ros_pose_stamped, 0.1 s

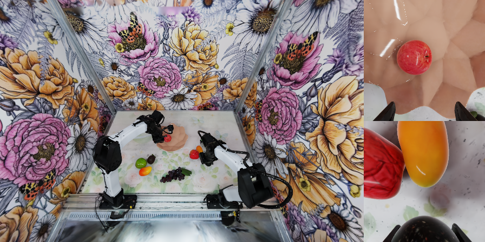R 233 -222 61, 16 5 -99, 28 -96 0, 57. L 376 87 113, 20 -21 -96, -95 -29 -14, 71. Camera -131 -58 889, 65 0 -76, 0 -100 0
right_pose: {position: {x: 0.2332, y: -0.2218, z: 0.0608}, orientation: {x: -0.987, y: -0.139, z: -0.084, w: 0.013}}
right_gripper: {position: 0.0573}
left_pose: {position: {x: 0.3759, y: 0.0871, z: 0.1132}, orientation: {x: 0.792, y: -0.593, z: 0.145, w: 0.022}}
left_gripper: {position: 0.0713}

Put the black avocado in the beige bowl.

right_pose: {position: {x: 0.2402, y: -0.2150, z: 0.1328}, orientation: {x: -0.977, y: -0.191, z: -0.092, w: 0.016}}
right_gripper: {position: 0.0171}
left_pose: {position: {x: 0.3018, y: 0.1471, z: 0.1081}, orientation: {x: 0.700, y: -0.709, z: 0.077, w: 0.039}}
left_gripper: {position: 0.0711}
